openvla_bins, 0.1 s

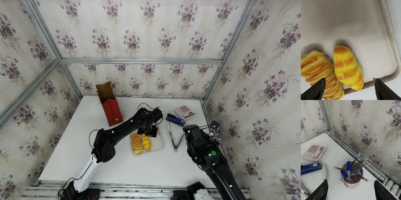R 291 181 650, 63 -13 77, 70 52 -49, 70. L -19 233 864, 0 61 79, 98 16 -12, 72. Camera 873, 1 -68 -73

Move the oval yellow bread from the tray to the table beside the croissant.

128 128 128 128 128 128 187 128 129 132 129 121 121 191
